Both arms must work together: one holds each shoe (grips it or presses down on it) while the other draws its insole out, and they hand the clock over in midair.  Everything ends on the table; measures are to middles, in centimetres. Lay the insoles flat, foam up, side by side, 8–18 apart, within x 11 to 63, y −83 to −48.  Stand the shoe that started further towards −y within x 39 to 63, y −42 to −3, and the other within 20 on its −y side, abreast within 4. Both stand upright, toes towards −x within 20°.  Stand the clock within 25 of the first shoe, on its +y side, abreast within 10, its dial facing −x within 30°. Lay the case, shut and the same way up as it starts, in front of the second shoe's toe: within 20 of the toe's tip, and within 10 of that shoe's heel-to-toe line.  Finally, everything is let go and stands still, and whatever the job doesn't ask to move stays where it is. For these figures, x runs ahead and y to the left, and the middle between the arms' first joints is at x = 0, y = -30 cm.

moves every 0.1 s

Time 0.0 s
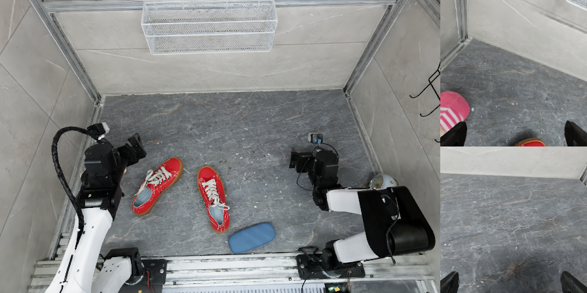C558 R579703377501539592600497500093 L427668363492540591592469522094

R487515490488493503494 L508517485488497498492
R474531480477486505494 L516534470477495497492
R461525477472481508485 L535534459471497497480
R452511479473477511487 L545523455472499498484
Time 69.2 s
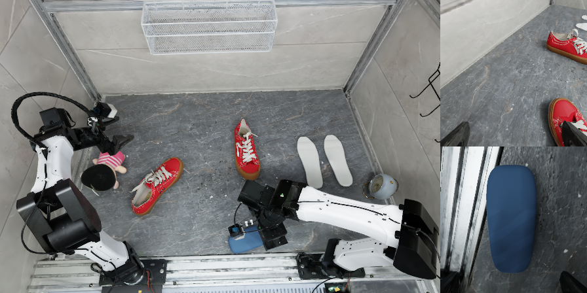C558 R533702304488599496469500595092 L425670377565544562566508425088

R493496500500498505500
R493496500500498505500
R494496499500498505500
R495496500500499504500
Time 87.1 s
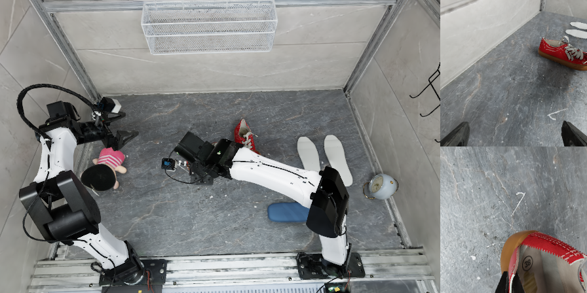C558 R485685349471587540513463592004 L429669380571542556560503420089

R575472548505540501497
R575471548506539502497
R575470546507539503497
R576470545507539503497
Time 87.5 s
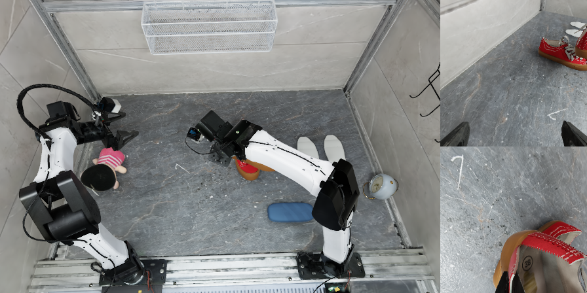C558 R504683365488587548547463580004 L429669380571542556561503420089

R575471544507540504497
R574472543507540506497
R572475544508542507496
R570482545508543507497
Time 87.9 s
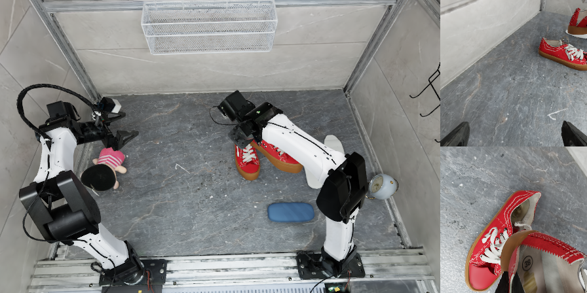C558 R524680381503586551578466553004 L429669380571542556561503420089

R566497543506543507497
R562514541504543506497
R556530537501540504497
R550535536501536504497
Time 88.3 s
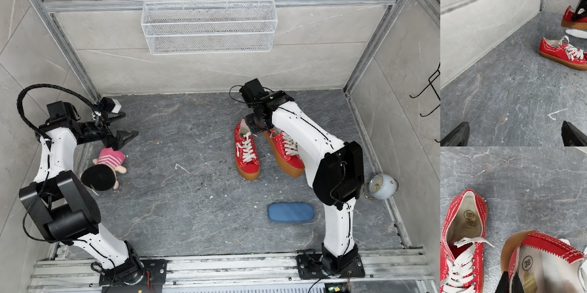C558 R541689395517587545595472517004 L429669380571542556561503420089

R538533533503528503497
R529529530504522501497
R516524527505514500496
R508521527506508499497
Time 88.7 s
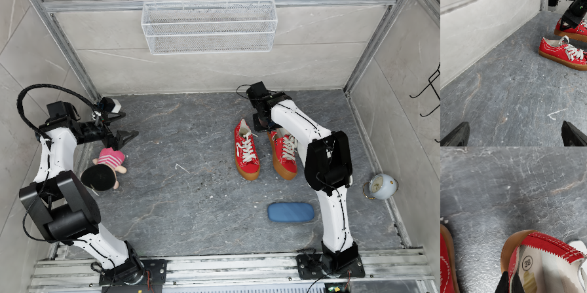C558 R548704404524589539597475497004 L429669380571542556561503420089

R504519523505505498497
R503517521505503497496
R504513516504502497497
R506511512504501496497
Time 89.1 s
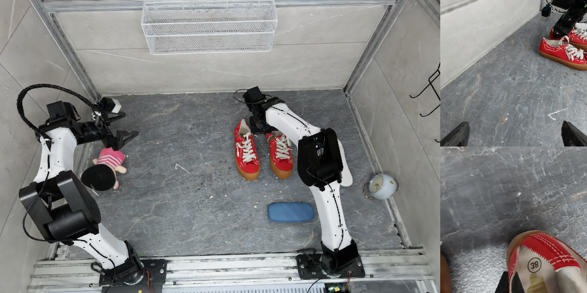C558 R547713408524589539597476495004 L429669380571542556561503420089

R508505507503501496497
R509505504502501496497
R509505502501501496497
R510505500500501496497
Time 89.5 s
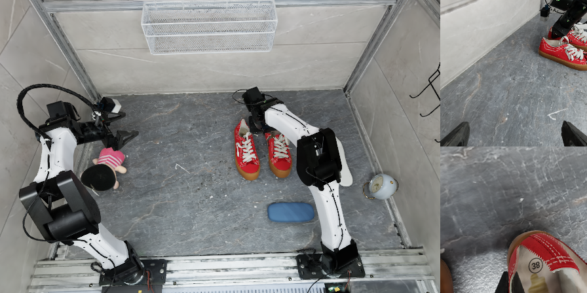C558 R546714409524588541597477494004 L429669380571542556561503420089

R510505499500500496539
R510505499499500496539
R510505499499500496525
R510505497499501496500
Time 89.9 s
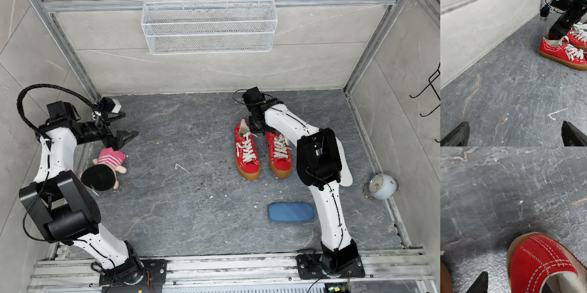C558 R547714410524588542597476494041 L429669380571542556561503420089

R509505497499501496500
R507504497498501497500
R503501499
hold
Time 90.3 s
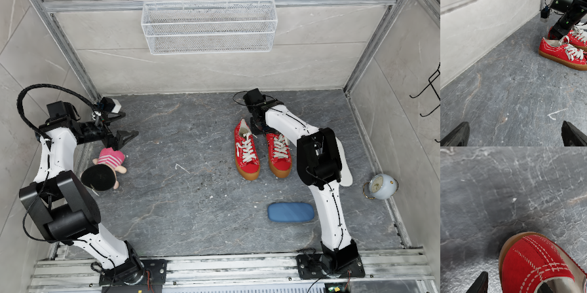C558 R549716409527587540596473494041 L429669380571542556561503420089

hold
R500497500
R499497500
R499497501
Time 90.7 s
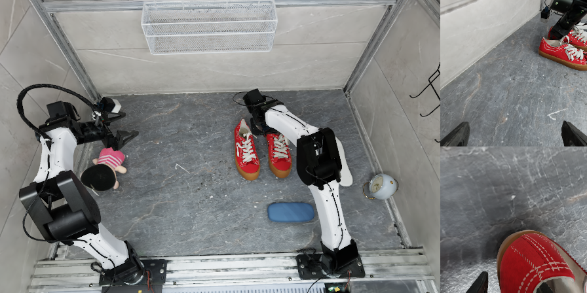C558 R549716409528587540596472494041 L429669380571542556561503420089

R499497501
R499498501
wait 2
R499494493499500500500
R498487485497501499500
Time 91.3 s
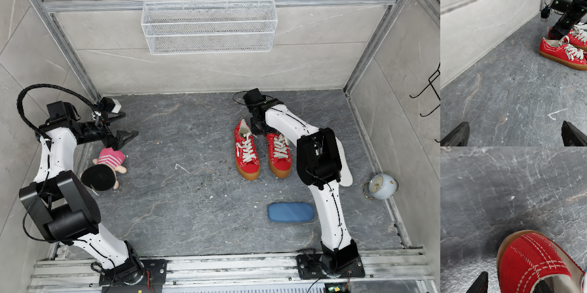C558 R549715409528588539596472494041 L429669380571542556561503420089

R492474484499500501500
R485459486503499503500
R484445485507497507500
R482433483511495511500
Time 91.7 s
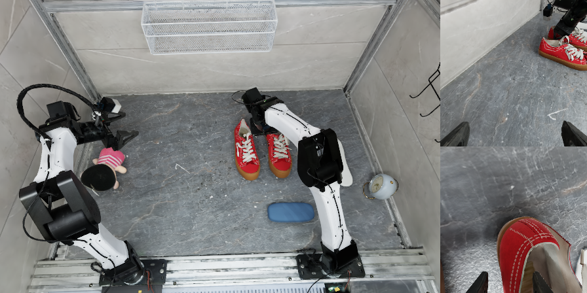C558 R548710405527588538596472495041 L429669380571542556561503420089

R496433472513494514508
R509441463513494516508
R521457454512492516510
R528466454512491517506
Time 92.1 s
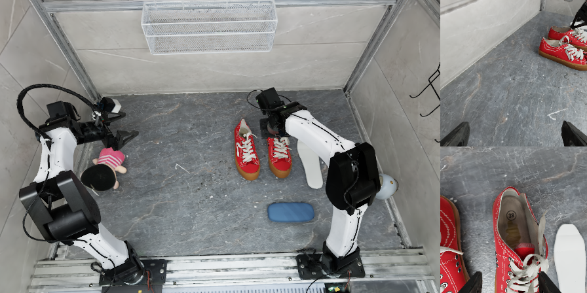C558 R553695390515587546599484498053 L429669380571542556561503420089

R536478453512491517509
R539484453513490517506
R541490452514490517509
R543493453515489516506
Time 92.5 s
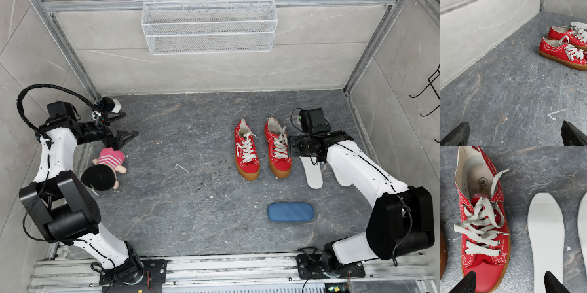C558 R573693371501586552600499500064 L429669380571542556561503420089

R542493455517490515508
R541494455519490514505
R538492457522492512508
R536491458524493509506
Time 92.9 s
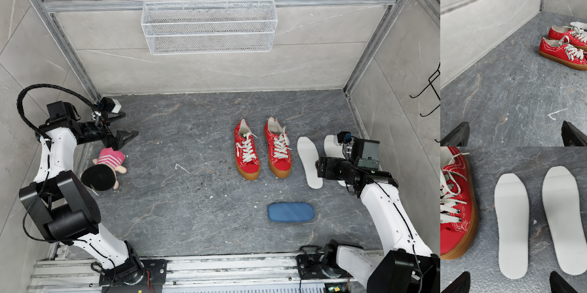C558 R594694354494577563599512495075 L429669380571542556561503420089

R532487463528494505508
R530484466530495501505
R531482470532498495508
R534479472533500490506
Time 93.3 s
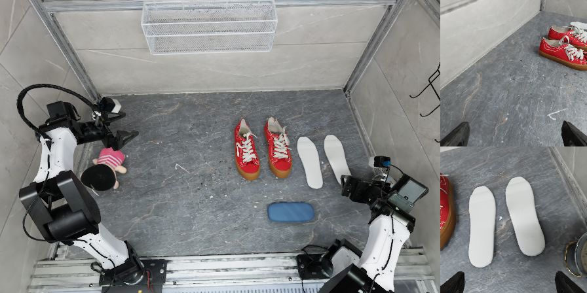C558 R612692339502560580598516485085 L429669380571542556561503420089

R539485471531504485506
R545491470528508482500
R539507471522509486500
R533520472517510491500
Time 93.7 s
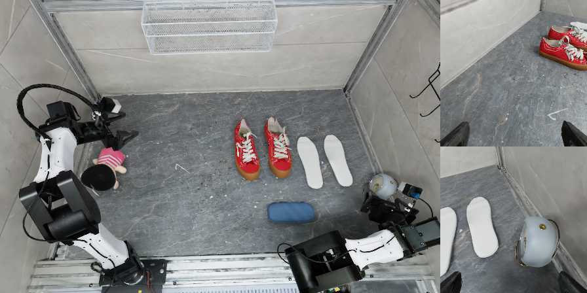C558 R630695326526541588593513466089 L429669380571542556561503420089

R516528480513507498500
R505528486510505502500
R498512496508500498500
R498497502506497495500
